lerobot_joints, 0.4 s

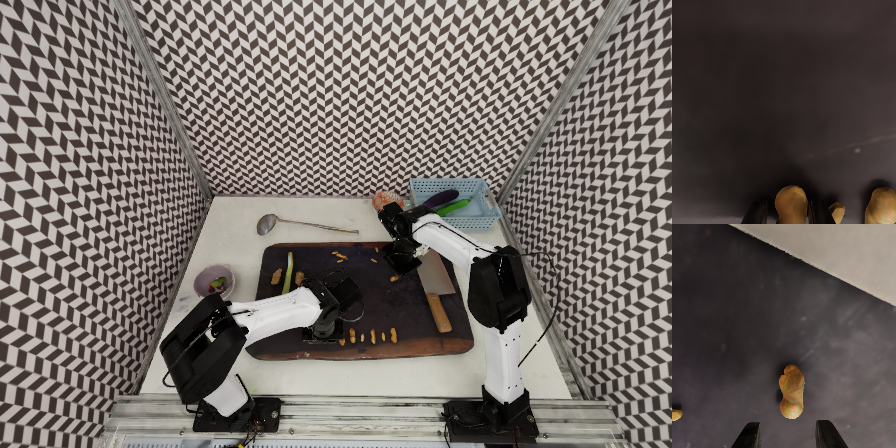R joints 28 122 102 -68 0 85, 367 -109 74, 1 0 -100, -84 -55 -1, 31. L joints -51 91 54 -50 -3 -53, 178 105 45, 6 0 -100, 3 -100 0, 23. Camera -101 74 865, 63 0 -77, 1 -100 1
{"right_j1.pos": 28.0, "right_j2.pos": 122.1, "right_j3.pos": 101.5, "right_j4.pos": -68.1, "right_j5.pos": 0.1, "right_j6.pos": 84.7, "right_grip.pos": 33, "left_j1.pos": -50.7, "left_j2.pos": 91.1, "left_j3.pos": 53.6, "left_j4.pos": -50.0, "left_j5.pos": -3.2, "left_j6.pos": -52.5, "left_grip.pos": 24}

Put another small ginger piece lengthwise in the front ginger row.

{"right_j1.pos": 27.8, "right_j2.pos": 123.2, "right_j3.pos": 97.0, "right_j4.pos": -62.7, "right_j5.pos": 0.1, "right_j6.pos": 85.3, "right_grip.pos": 33, "left_j1.pos": -50.8, "left_j2.pos": 89.6, "left_j3.pos": 55.9, "left_j4.pos": -53.3, "left_j5.pos": -3.1, "left_j6.pos": -52.8, "left_grip.pos": 22}
